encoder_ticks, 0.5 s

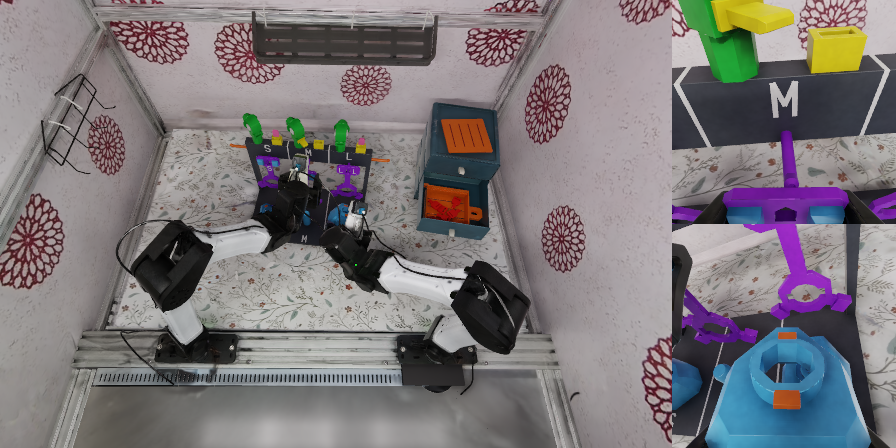R joints 55 84 41 0 37 51, 292 -62 137, 84 14 -52, -4 -95 -31, 74. L joints -42 103 56 26 -32 -8, 426 41 183, 95 -15 -28, -17 -99 -4, 64. Camera -150 -33 972, 48 -1 -88, 0 -100 2
2673,3001,2520,2048,2469,2626,74,1574,3217,2686,2348,1685,1952,64

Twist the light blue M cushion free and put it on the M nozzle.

2673,3001,2520,2048,2469,2626,32,1574,3202,2690,2356,1695,1943,23
